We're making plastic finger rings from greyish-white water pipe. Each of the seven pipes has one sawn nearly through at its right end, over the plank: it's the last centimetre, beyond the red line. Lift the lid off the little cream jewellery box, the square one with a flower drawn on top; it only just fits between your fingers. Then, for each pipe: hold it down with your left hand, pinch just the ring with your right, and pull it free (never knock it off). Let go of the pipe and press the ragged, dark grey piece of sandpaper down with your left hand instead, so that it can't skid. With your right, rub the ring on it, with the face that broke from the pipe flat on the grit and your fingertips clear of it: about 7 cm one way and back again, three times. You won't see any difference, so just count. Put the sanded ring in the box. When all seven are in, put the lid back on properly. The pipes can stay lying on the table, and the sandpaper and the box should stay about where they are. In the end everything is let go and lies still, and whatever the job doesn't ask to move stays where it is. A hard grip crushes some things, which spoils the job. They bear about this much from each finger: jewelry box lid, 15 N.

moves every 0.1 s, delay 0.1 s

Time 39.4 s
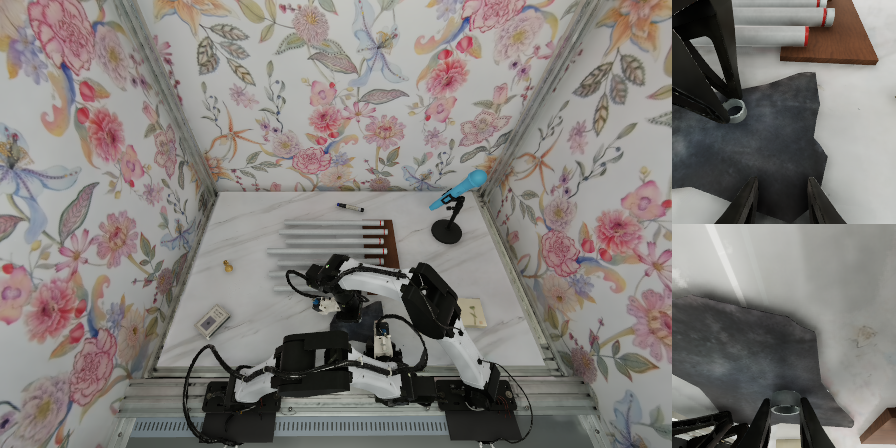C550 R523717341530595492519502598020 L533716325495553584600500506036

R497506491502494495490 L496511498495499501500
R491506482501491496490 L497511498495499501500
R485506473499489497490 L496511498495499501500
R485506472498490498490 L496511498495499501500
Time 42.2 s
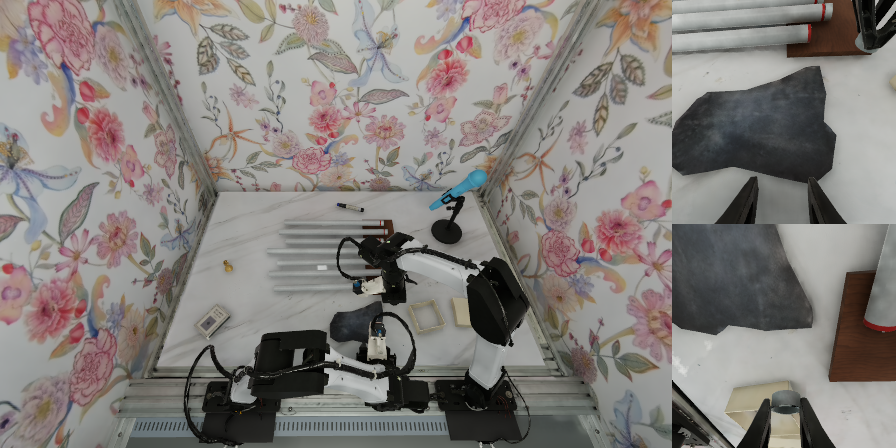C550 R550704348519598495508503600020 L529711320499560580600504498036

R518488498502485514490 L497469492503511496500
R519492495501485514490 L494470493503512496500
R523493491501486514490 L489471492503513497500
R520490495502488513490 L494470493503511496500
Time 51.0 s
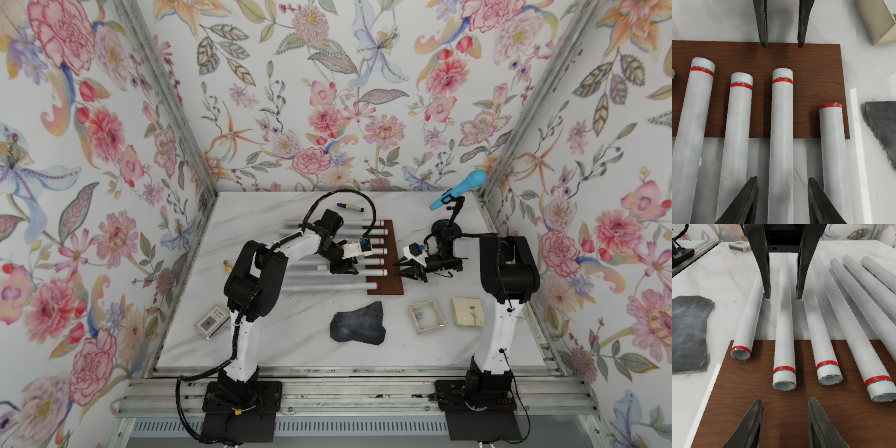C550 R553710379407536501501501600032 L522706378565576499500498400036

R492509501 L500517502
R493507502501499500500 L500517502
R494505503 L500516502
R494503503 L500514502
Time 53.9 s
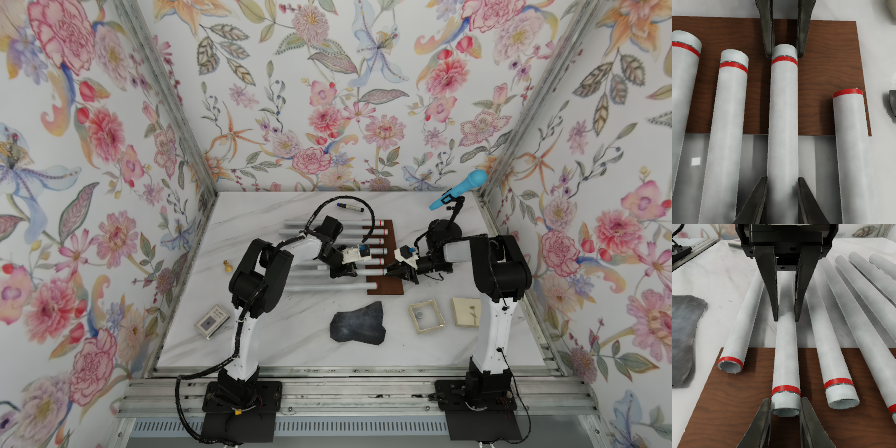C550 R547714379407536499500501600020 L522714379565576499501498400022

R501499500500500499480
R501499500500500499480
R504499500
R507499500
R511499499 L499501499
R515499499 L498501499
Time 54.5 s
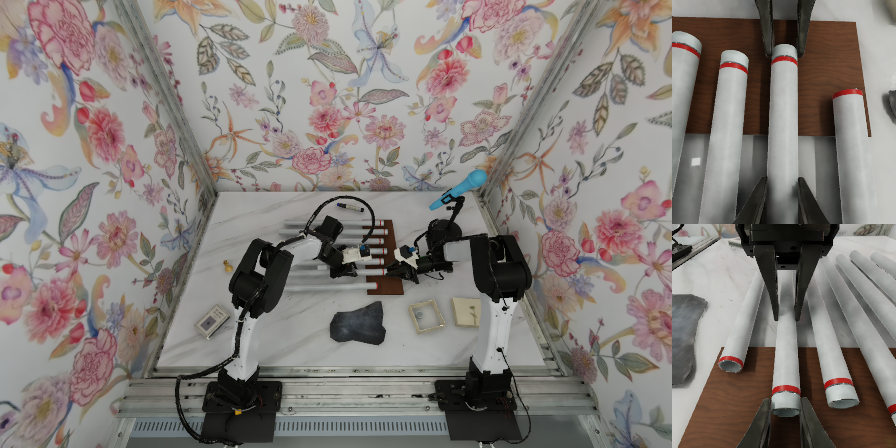C550 R547714379407537499499501600020 L522714379565576499501498400022

R520499500 L498501499
R523499500 L496502499
R524496501499502499490 L495503499
R521494498498502497490 L496503499
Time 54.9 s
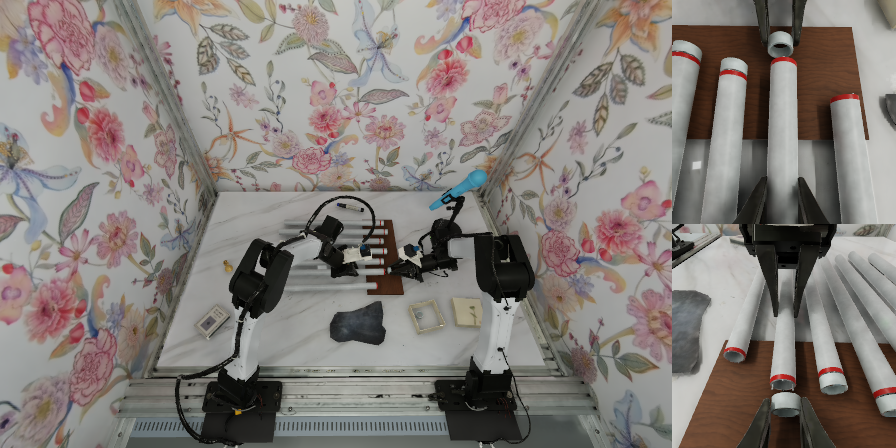C550 R552712380407538500499499600020 L523714379566575499500498400022

R513492494496500494490 L499502498499500501514
R511487494496500492490 L501501498499500501511
R510484496497500489490 L502494499500500500509
R510485496497501488490 L502487500
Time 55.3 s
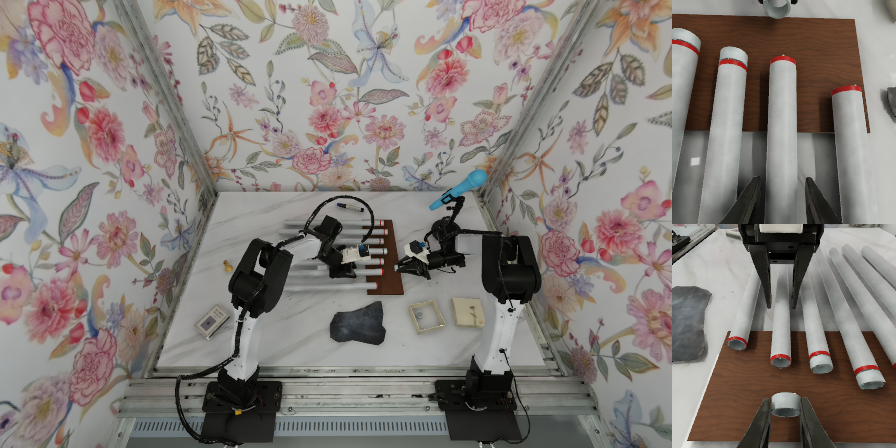C550 R556709380410543501501500600020 L522714378565576498500497400032

R509488494496501486490 L503476501
R508491493494502485490 L504465502
R506494491493502484490 L505457505503500498500
R505495490493503483490 L504453504503500498500
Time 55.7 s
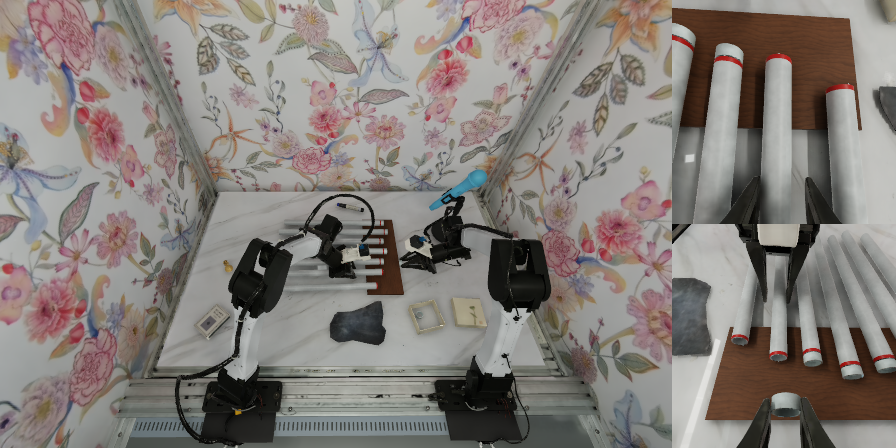C550 R559703381416553503502498600020 L521713378563577496501494400032

R500496488493503482490 L501454500504497497500
R498497487493503482490 L498457495505494497500
R497498486494503482490 L493462489505489497500
R498500485494504481490 L491468486504485497500
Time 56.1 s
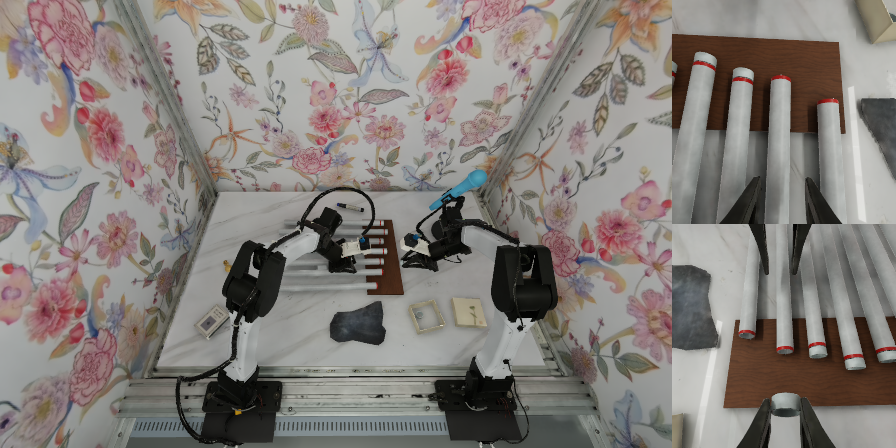C550 R559700378427569503503500600020 L520704377563577499503496400032

R496502483494504481490 L492472485505481496505
R495504481494504481490 L494473486507478495505
R494508478494504481490 L496473483508476494500
R494510476493505480490 L498472484509475493500
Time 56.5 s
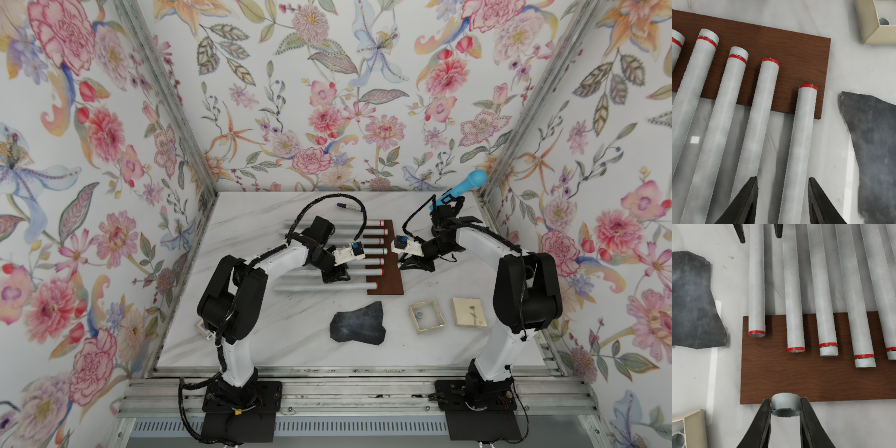C550 R556697374440580503505500600020 L514700368561578509519497402037

R493513472493505480490 L500472484509473492500
R493514471493506480490 L501474483509471492500
R493515470494506480490 L504476480509469492500
R493515471494506479490 L505478478510468491500
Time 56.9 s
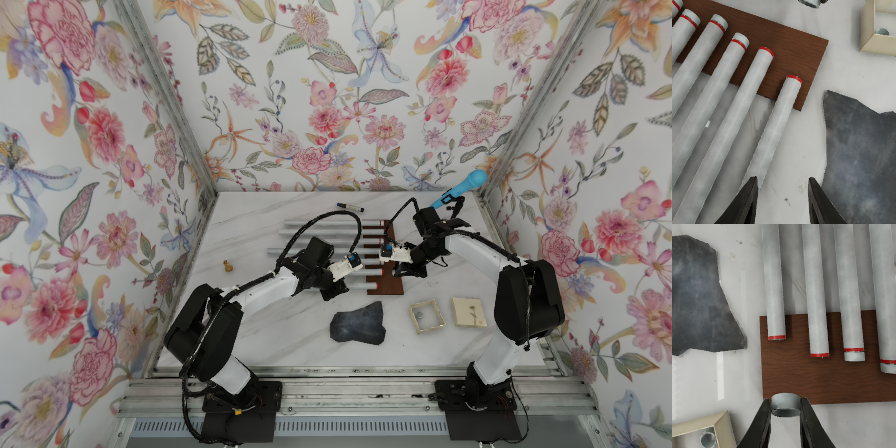C550 R551698367456590502506501600020 L512698357558577526540501408037

R492515472495507479490 L507480477510467491500
R491516472495507479490 L508482478509465490500
R491515475496507479490 L510484479509463490500
R490515478497507478490 L511487480509462489500
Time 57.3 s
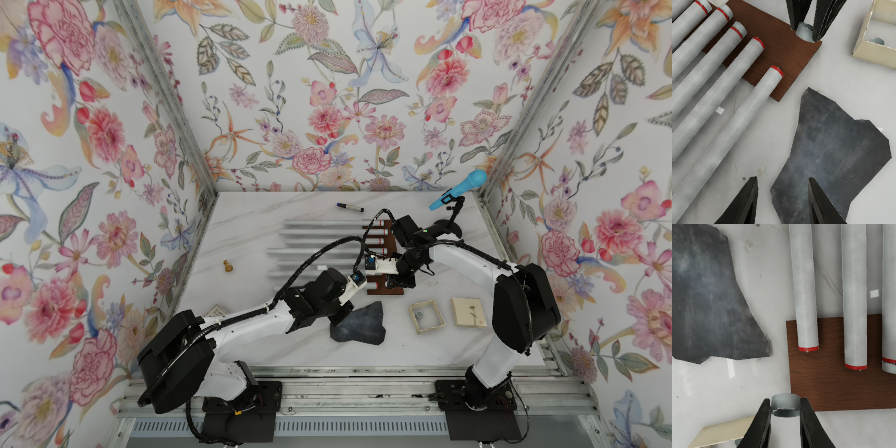C550 R545700358473596500508502600020 L515697343550575543559506420037

R489515483497507478490 L511491481509461489500
R486516487497507478490 L511494483509460489500
R487518488496507478490 L512499486509459490500
R489518488496507477490 L514495487509460489500
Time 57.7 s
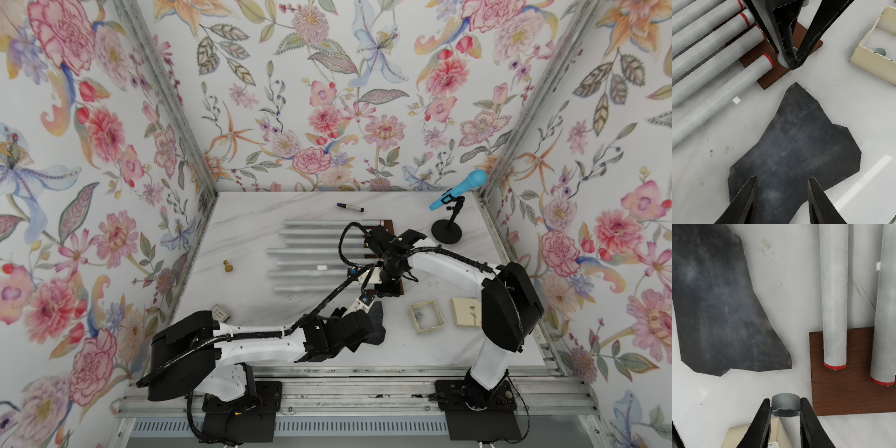C550 R538701353491600500511501599020 L520700331537572559579510439037

R490517488496507477490 L516491489510461487500
R491516488497506477490 L514492490510462487500
R493515488496506478490 L511496492510464489500
R495515488496505478490 L508498492510467491500
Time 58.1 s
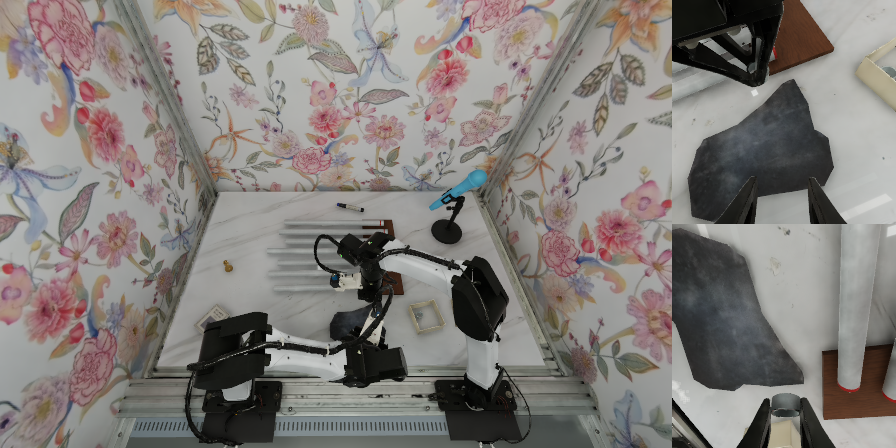C550 R531703350506600499514500599020 L527702325522567571592509463037

R498515488496505479490 L504500495510470493500
R501516487496504479490 L502500498509473493500
R506514488497503483490 L497496501508480495500
R508516489497503485490 L495497504508485496500
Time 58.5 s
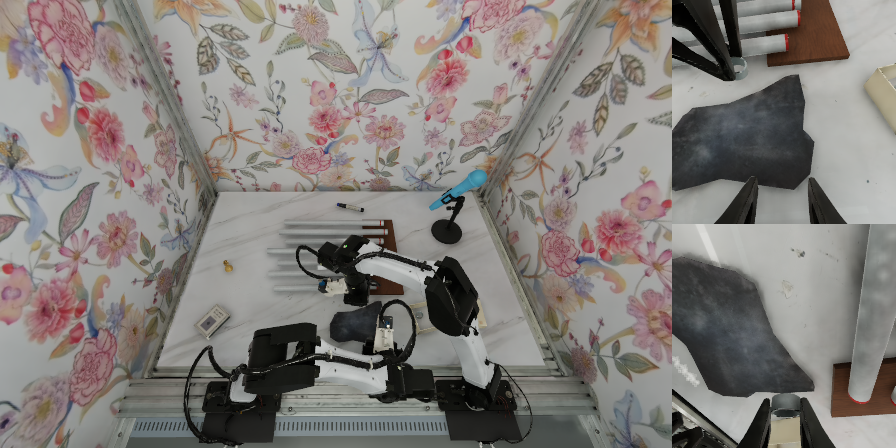C550 R525706348520598497517500598020 L533706322504563577599505491037

R509516490497502487490 L496497505507488497500
R507517492497502488490 L500499505507490498500
R506516493497501490490 L500497504506493498500
R507516494498500492490 L498496504506496499500
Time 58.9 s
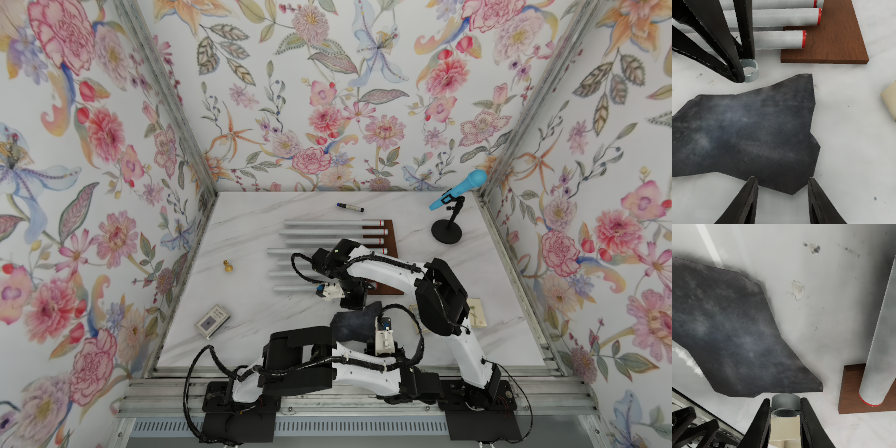C550 R524708346528596495520499598020 L533709322495562579600502505037

R508516495498500493490 L498495505506498499500
R508518496498500493490 L499497506506499499500
R508521496498500493490 L498500508506499500500
R508522496498500493490 L498501508506499500500
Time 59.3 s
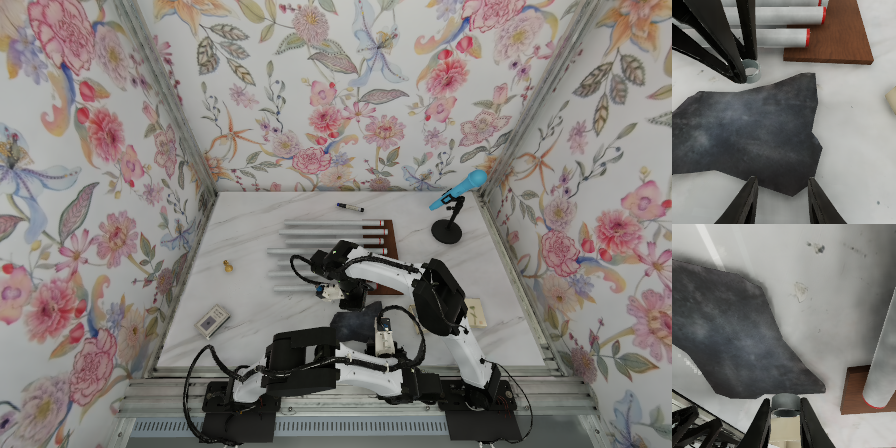C550 R524708345529596495520499598020 L533710322494561579600502507037

R507521496497499493490 L497500507505499500500
R507519496497499494490 L497498506505500500500
R507517496498499494490 L498496505505500500500
R507516496498499494490 L498496504505500501500
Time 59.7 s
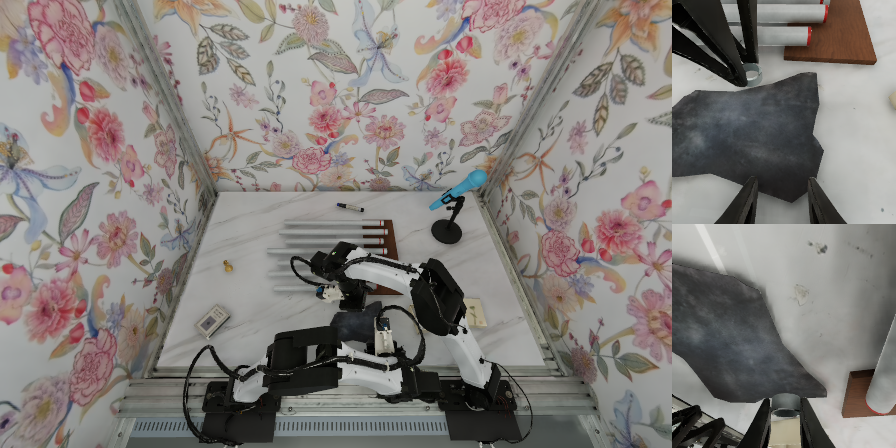C550 R524710345530595495521499598020 L533712323493561579600501508037

R508515495498499494490 L498495504505500501500
R506513496498499495490 L498495504504500501500
R504509497498500496490 L498497503503500501500
R502503499 L498498501
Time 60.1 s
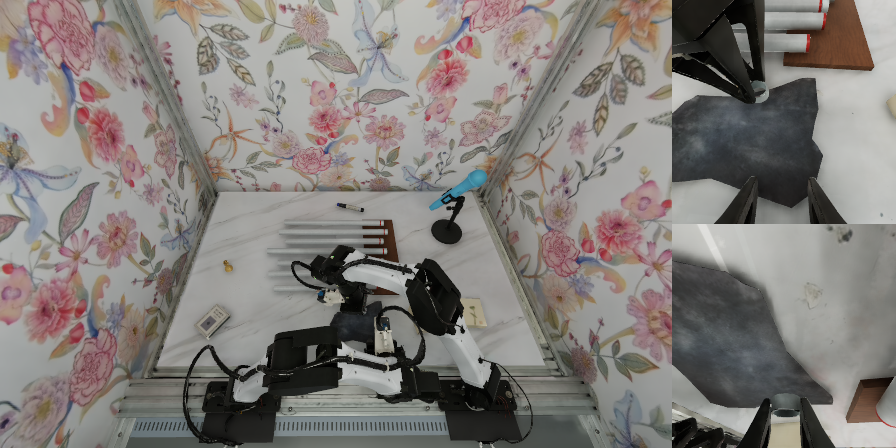C550 R526713344534594494520500598020 L533711324494559581600501507037

L498500501
R500498500 L498500500
R500498500 L498501499
R500498500 L498501499
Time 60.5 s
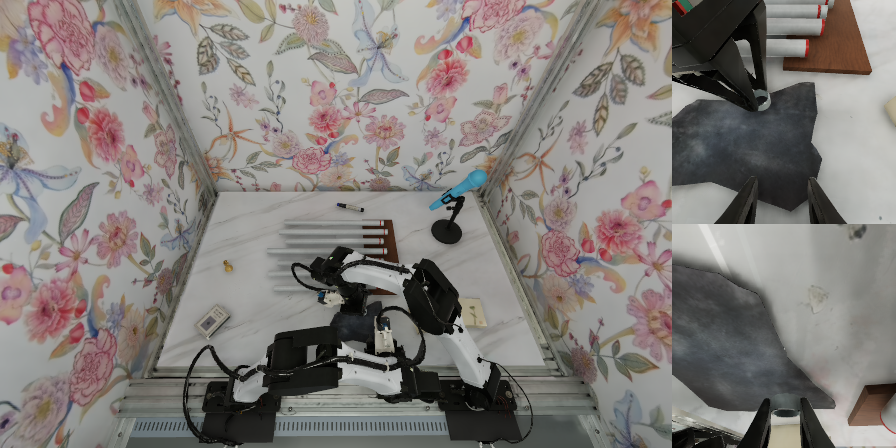C550 R526714344535594493520500598020 L533710324494557582600501507037

R500498500
R500498500
R500498500
R500498500
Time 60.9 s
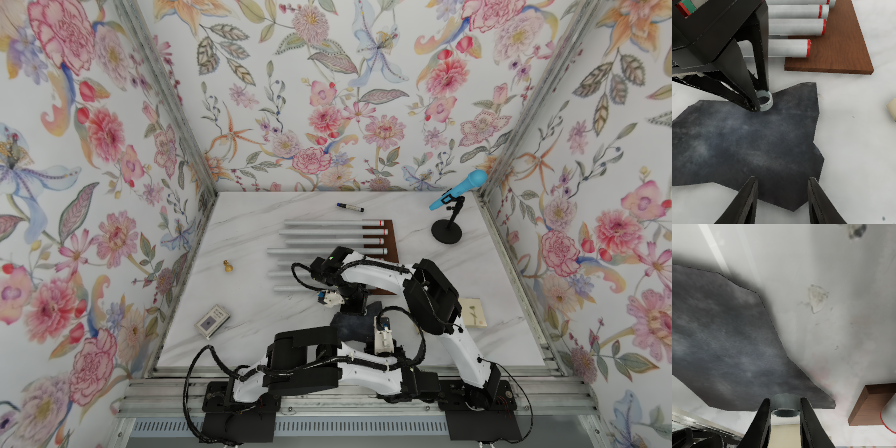C550 R526714344535594493520500598020 L533710324493557582600502507037

R500498501
hold
hold
hold
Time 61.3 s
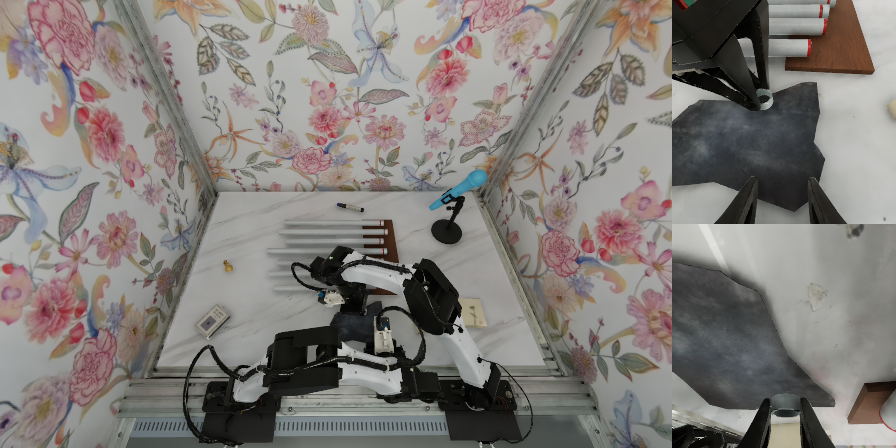C550 R526714344535593493520500598020 L532710324493557582600502507037

hold
R500503500
R500506500
R500506500
R500507500
R500509500
R500509500
R500509500
R501509499
R501509499
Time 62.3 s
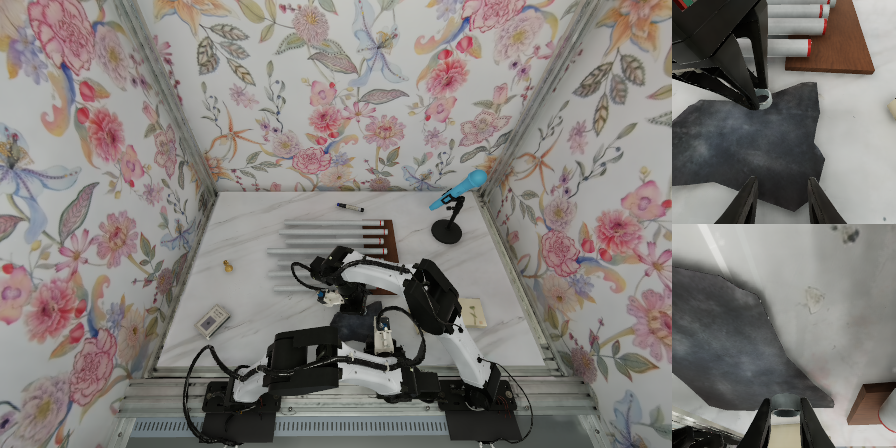C550 R526714344534594493520500598020 L532710324493557582600502507037

R501508499
R500505500
R499502500
hold
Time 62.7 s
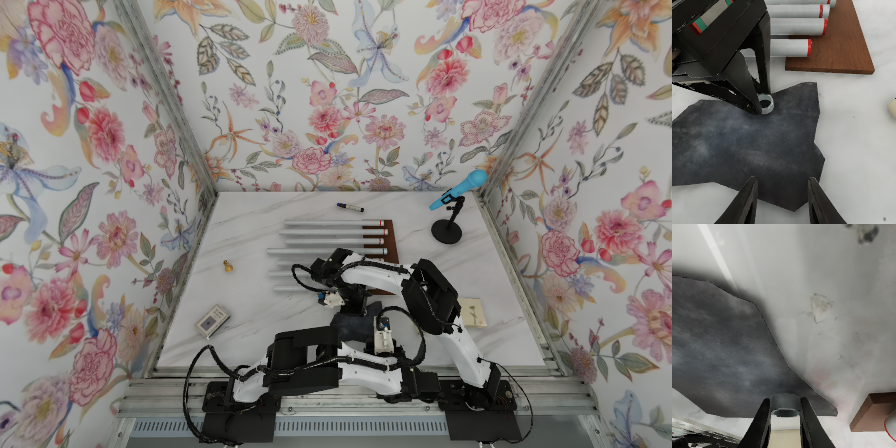C550 R526716344535594493520500598020 L532710324493557582600502507037

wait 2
R500501500 L500508501
R500502500 L500515502
R500504500 L501520502
R500505500 L503520502
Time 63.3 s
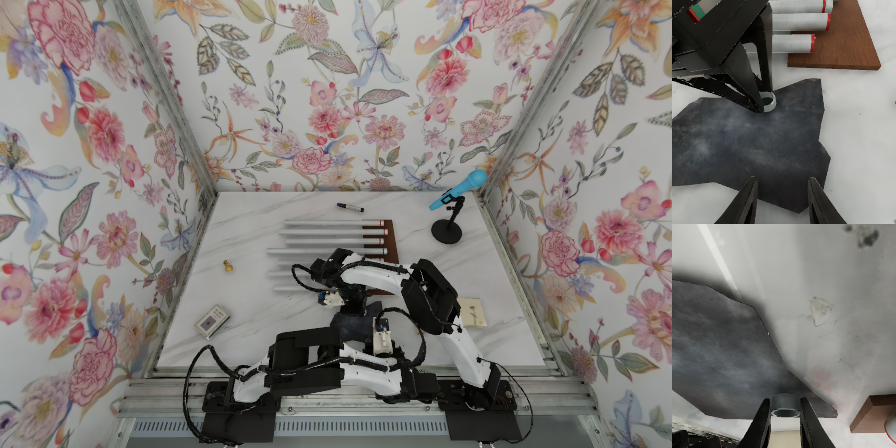C550 R526717344535594493520500598020 L531713324492557582600503507037

R500506500 L505517501500500497500
R501505500 L506516500500500496500
R495504492500497500490 L506513500500500496500
R489504484500494500490 L506512500500500496500
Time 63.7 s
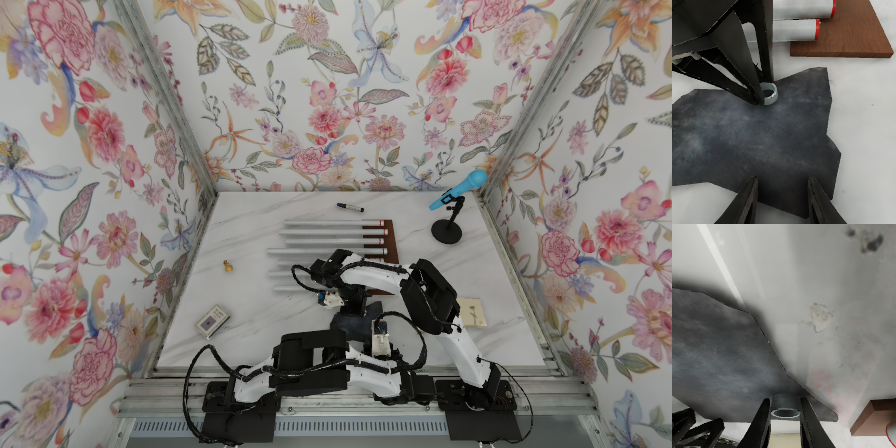C550 R526717344535594493520500598020 L531716324492556582600504507037

R484504475500490500490 L505512500498499497500
R479504467499488501490 L505512500498499497500
R476504461498488502490 L505512500498499497500
R475504459497488503490 L506512500497499497500
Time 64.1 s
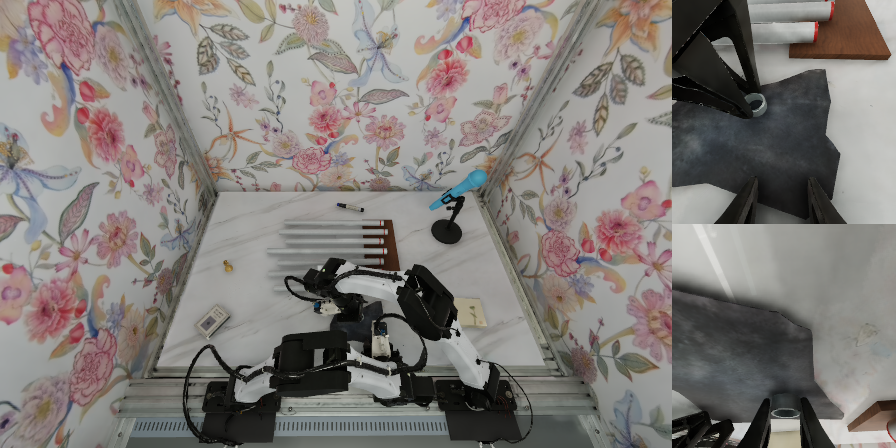C550 R523717340538592501510495599020 L531716324492555583600504507037

R475504456495489504490 L505511500497499498500
R476504455494490504490 L504511499496499498500
R488504478494498504490 L504511499496499498500
R500503502494506504490 L504511499496499498500
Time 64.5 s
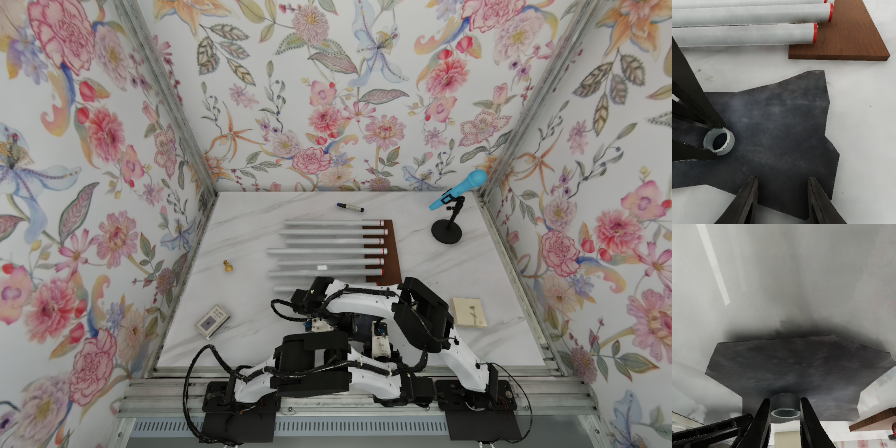C550 R518717332539592507498494600020 L531716324492554584600504507037

R504503510494509504490 L504511499496499498500
R509504519495511504490 L504511499496499498500
R514504528499511502490 L504511499496499498500
R520503537501512501490 L504511499496499498500
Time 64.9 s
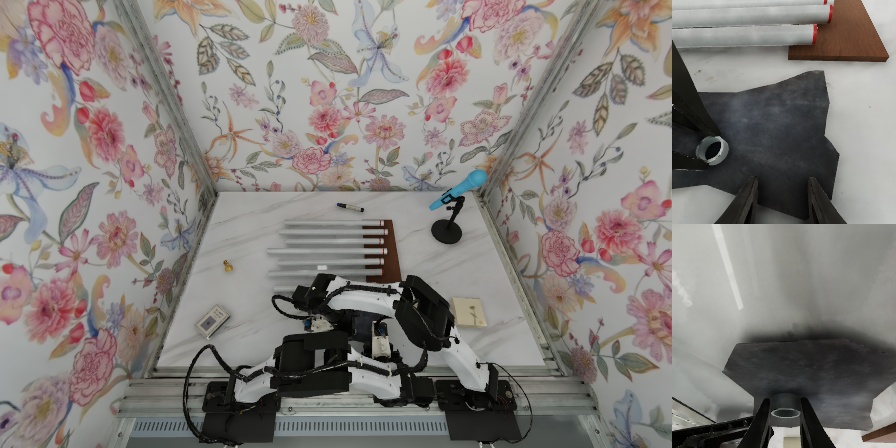C550 R517718330535594498504501600020 L531716324492554584600504507037

R525504542503513499490 L504511499496499498500
R500500500500500500490 L500500500500500500500
R500500500500500500490
R497500495
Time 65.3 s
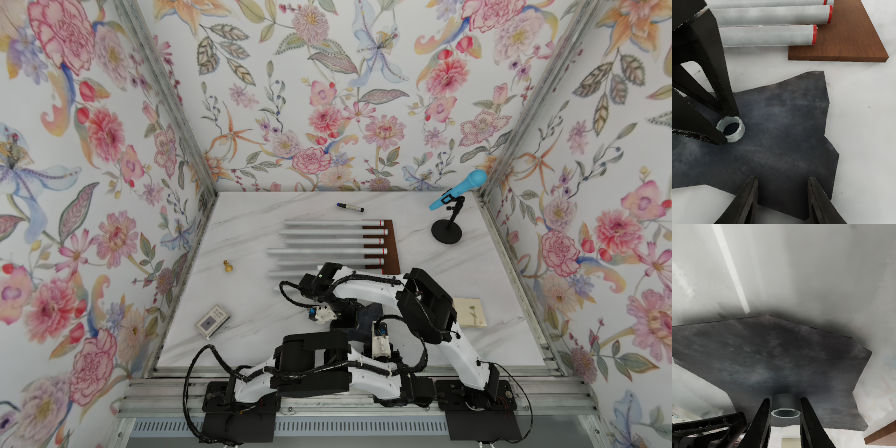C550 R520718335533594494511503599020 L531716324492554584600503507037

R498500496
hold
R503503506502500499490 L504507499497500498500
R507506512503501499490 L506513499495499497500
R513506521503505499490 L506513499495499497500
R519506529503508499490 L505513499495499497500
R526506537503511499490 L505512499495499497500
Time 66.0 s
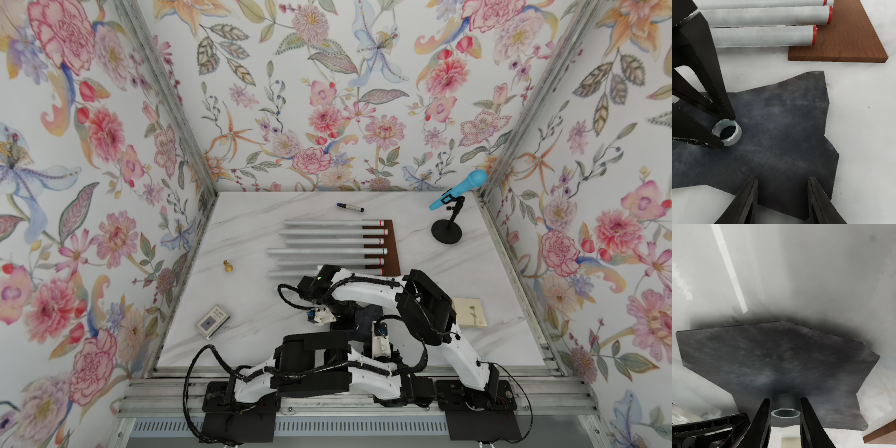C550 R519717334534594494510502599020 L531716324493554584600503507037

R532506544503513498490 L505512499495499497500
R500500500500500500490 L500500500500500500500
R500500500500500500490
R498500497
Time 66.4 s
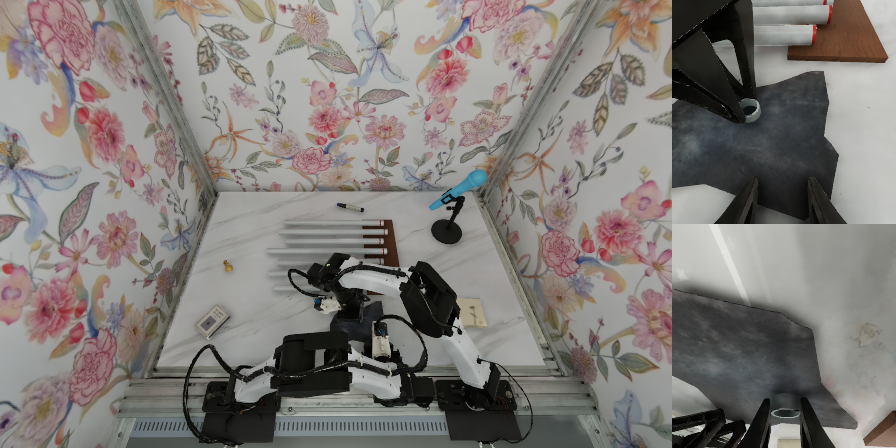C550 R523718340532594490519504598020 L531716324493554584600503507037

R499500498
R504502505502499498490 L503507499497500498500
R508505512504499497490 L505513498494499497500
R515505520504503497490 L504513498494499498500
R521505528504507497490 L504512498495499498500
R512505516504502497490 L504512498495499498500
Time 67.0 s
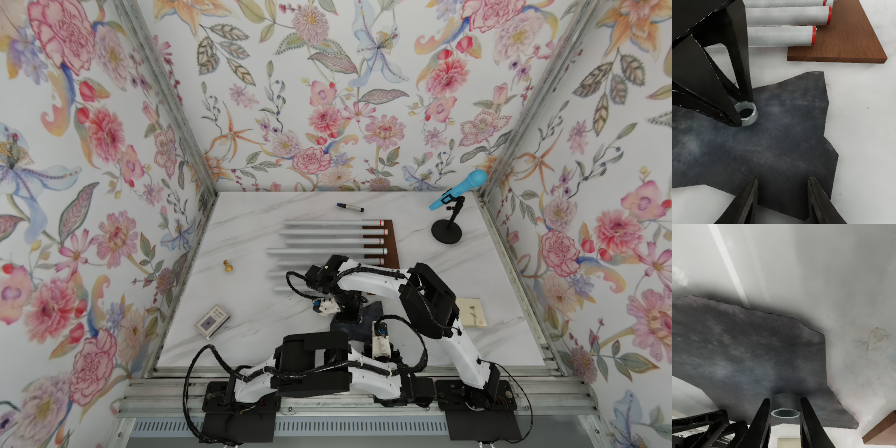C550 R523717339532594491518503598020 L531716324493553584600503507037

R501505502504496497490 L503512498495499498500
R495504493503493497490 L503511498495499498500
R488504483503490498490 L503511498495499498500
R483504475501489499490 L503511498495499498500
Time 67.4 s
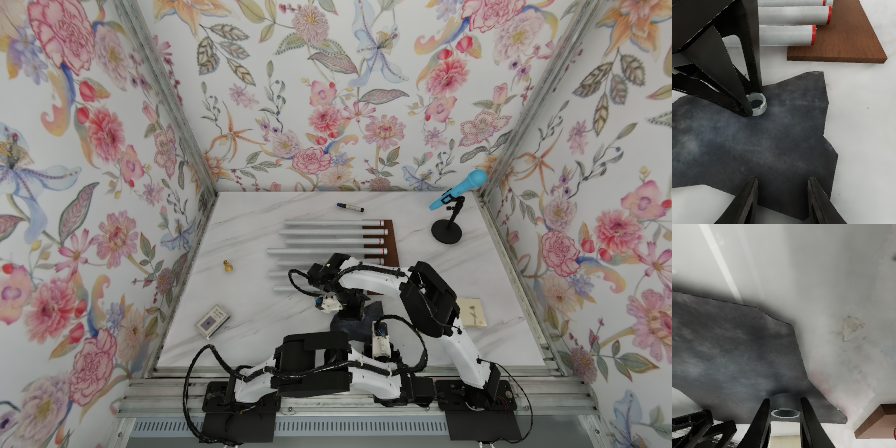C550 R524718342534594494518500598020 L532716324493553584600502507037

R481504469500488500490 L503511498495499498500
R479504464498487501490 L503511498495499499500
R481504463498488501490 L503511497495500499500
R481504462497489501490 L502511498495500499500
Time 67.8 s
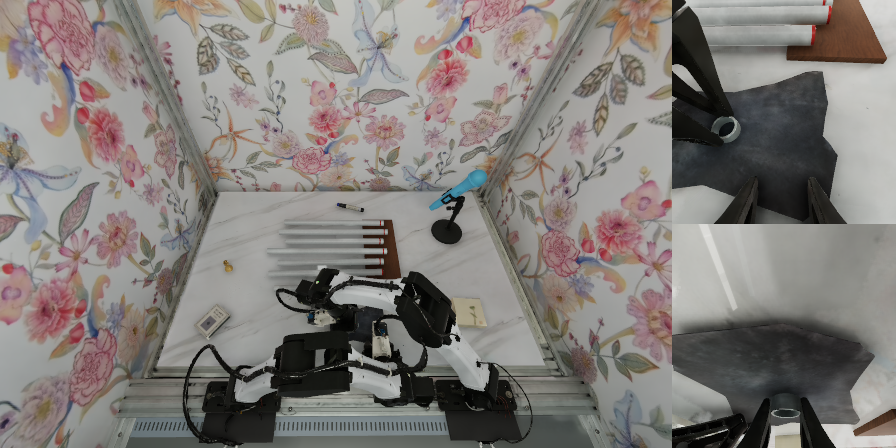C550 R519718335536593502505496600020 L532717325493554584600502507037

R492504483496497502490 L502511497495499499500
R503504505496506502490 L502511497495500499500
R507504514496508502490 L502511497495500499500
R513504523497511502490 L502511497495500499500
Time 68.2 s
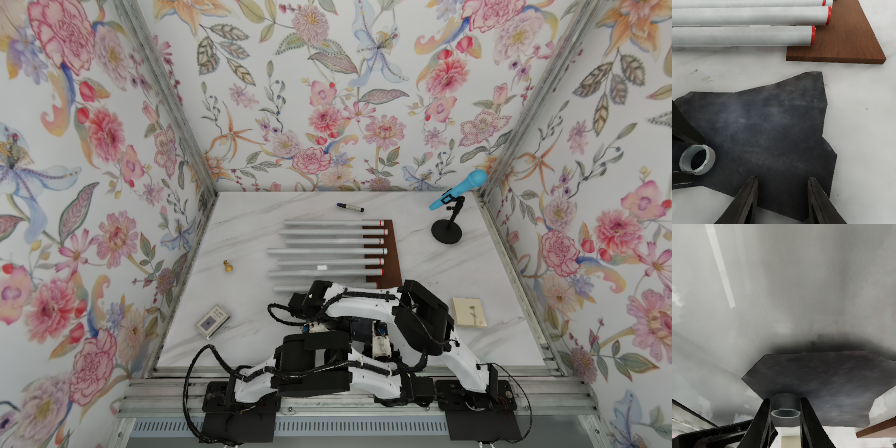C550 R516718328536593502498498600020 L532716325493553584600502507037

R517504532500511500490 L502511497495499499500
R522504538501512499490 L502511497495499499500
R526504542502513498490 L502511497495500499500
R528504540503512498490 L502511497495500500500
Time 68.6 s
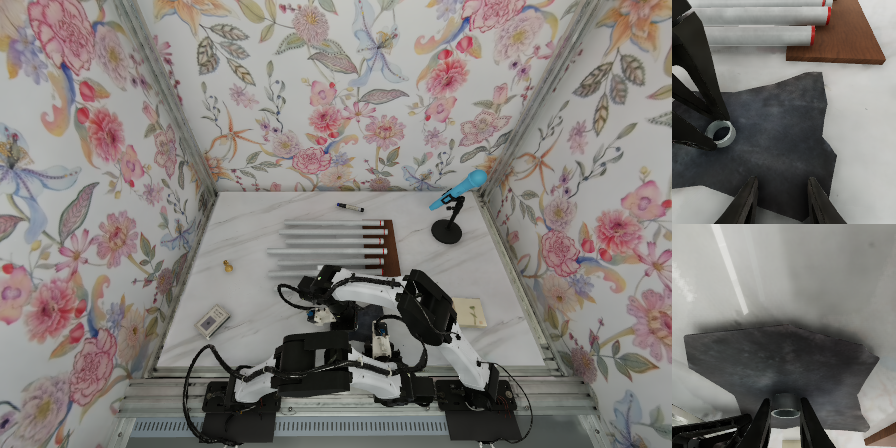C550 R519718335533594494511502599020 L532717325493553584600501507037

R500500500500500500490 L500500500500500500500
R500500500500500500490
R498500496
R499500497
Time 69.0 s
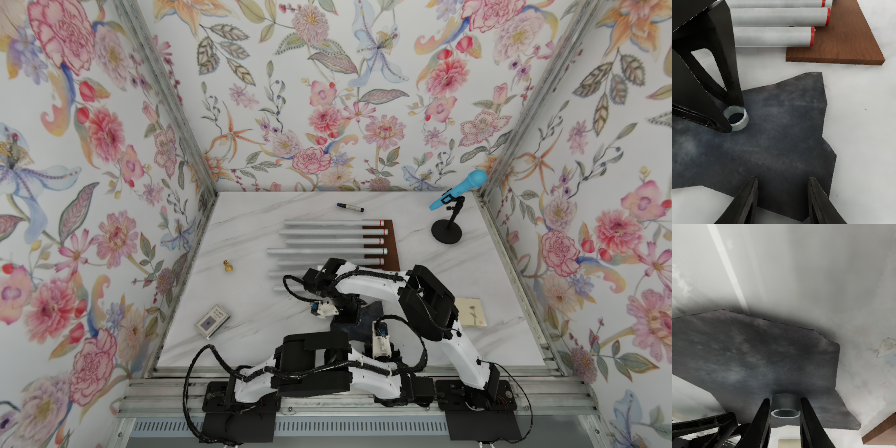C550 R521718337532594494514502599020 L532716325493553584600501507037

hold
R508502509501501498490 L501507498496500500500
R516504519502503497490 L502513497493500499500
R521504526502506497490 L501512497494500500500
R528504534502510497490 L501512497494500500500
R518504520503504496490 L501512497494500500500
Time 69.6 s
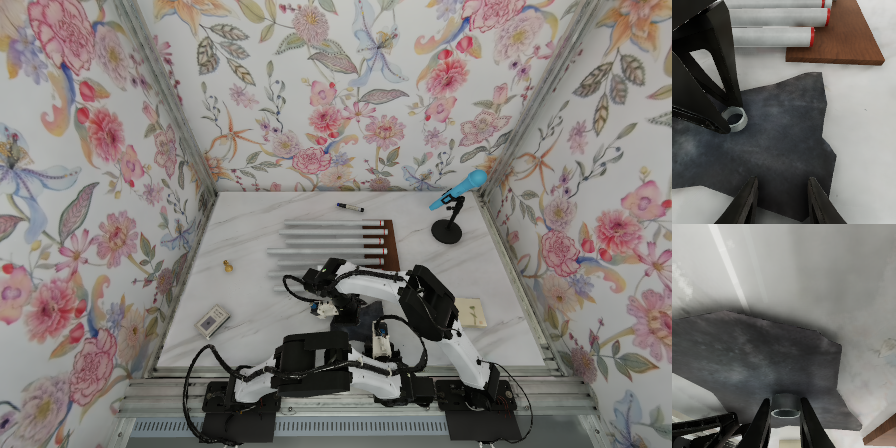C550 R521717337532595493515503599020 L532716325493553585600501507037

R502504498503495496490 L501512497494500500500
R491503486502490497490 L501511497494500500500
R485503475501488498490 L501511497494500500500
R482503471499489500490 L501511497494500500500
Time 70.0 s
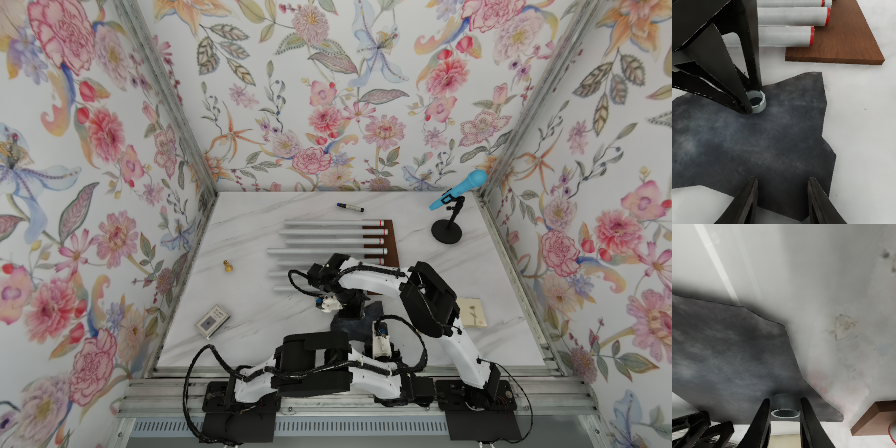C550 R524718342535593497516497599020 L532717325494553584600501507037

R481504467498489500490 L501511497494500500500
R479504462497488501490 L500512497494500500500
R479504459496488501490 L501512497494500500500
R481504460496489501490 L500512497494500500500
